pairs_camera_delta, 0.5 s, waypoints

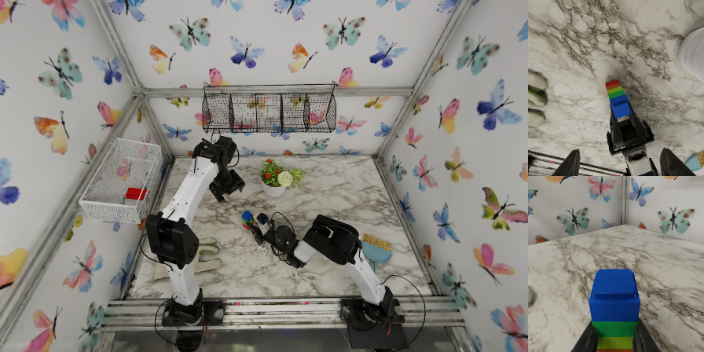R -54 190 922, -77 -43 47, 64 -60 48, 31. L -118 68 814, 15 54 83, 80 -56 23, 61. Camera 897, 0 -63 -78

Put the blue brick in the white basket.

R: position x=+0 y=+0 z=+0 rotation rx=+0.4 ry=-0.1 rz=+0.1 grip=-31 | L: position x=+46 y=+81 z=+82 rotation rx=-9.5 ry=-13.8 rz=-8.1 grip=-1
